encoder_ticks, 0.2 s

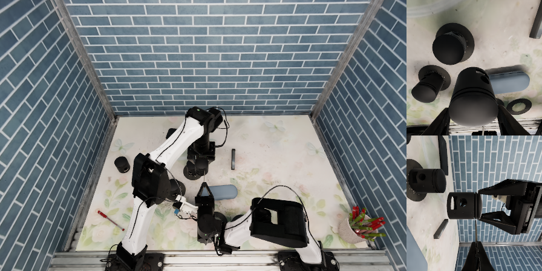R joints 79 121 50 74 79 -94, 238 55 142, 100 1 0, 0 4 100, 2. L joints -35 126 126 -91 0 -32, 339 66 162, -2 0 -100, -5 -100 0, 56. Camera -130 62 889, 64 0 -77, -1 -100 0
2952,3429,2615,2886,2942,975,2,1646,3478,3485,1008,2052,1682,56

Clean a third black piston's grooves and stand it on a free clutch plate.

2946,3419,2615,2879,2946,984,0,1646,3478,3485,1008,2051,1720,15
